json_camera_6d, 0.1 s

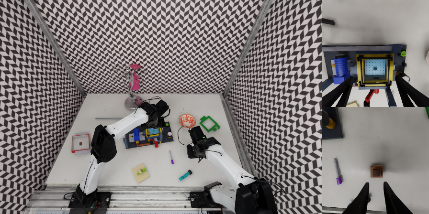R 186 261 834, -2 41 91, 100 -7 5, 33. L -50 119 908, -4 38 92, 98 -15 10, 89. Camera 880, -1 -63 -77
{"right": {"position": [0.186, 0.261, 0.834], "rotation": [-0.084, -0.910, 0.405, 0.996, -0.068, 0.053], "gripper": 0.033}, "left": {"position": [-0.050, 0.119, 0.908], "rotation": [-0.173, -0.913, 0.369, 0.984, -0.147, 0.098], "gripper": 0.089}}

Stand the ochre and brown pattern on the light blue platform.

{"right": {"position": [0.187, 0.271, 0.852], "rotation": [-0.091, -0.907, 0.411, 0.996, -0.074, 0.057], "gripper": 0.032}, "left": {"position": [-0.050, 0.119, 0.908], "rotation": [-0.172, -0.914, 0.369, 0.984, -0.146, 0.097], "gripper": 0.090}}
